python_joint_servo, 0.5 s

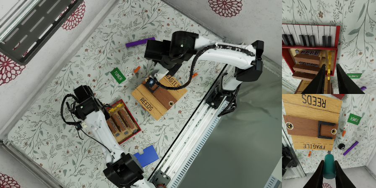R joints 26 101 104 -89 1 -61, 298 -156 217, 11 2 -99, 99 -4 11, 24. L joints -20 130 115 -75 0 -92, 413 154 86, 0 0 -100, 95 -31 0, 27. Camera 219 106 985, 11 -15 -98, -81 -59 0
right.servo_j([0.460, 1.761, 1.809, -1.545, 0.014, -1.067])
right.gripper.move(0.024)
left.servo_j([-0.350, 2.273, 2.005, -1.314, 0.005, -1.614])
left.gripper.move(0.027)

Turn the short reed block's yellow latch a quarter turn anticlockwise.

right.servo_j([0.298, 1.880, 1.917, -1.536, -0.018, -1.032])
right.gripper.move(0.012)
left.gripper.move(0.028)
